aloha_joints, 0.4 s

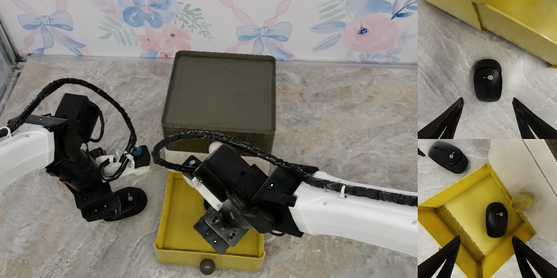R joints 56 96 65 -33 11 0, 250 3 96, 41 25 -88, 76 -62 17, 86. L joints -9 91 57 -45 11 56, 297 226 60, 15 -22 -96, -91 -41 -4, 80. Camera -111 11 778, 61 3 -79, 4 -100 -1
[-0.149, 1.587, 0.989, -0.782, 0.190, 0.983, 0.86, 0.974, 1.672, 1.138, -0.567, 0.200, -0.003, 0.94]

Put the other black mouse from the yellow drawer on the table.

[-0.149, 1.586, 0.989, -0.790, 0.191, 0.986, 0.88, 0.974, 1.672, 1.138, -0.569, 0.200, -0.003, 0.94]
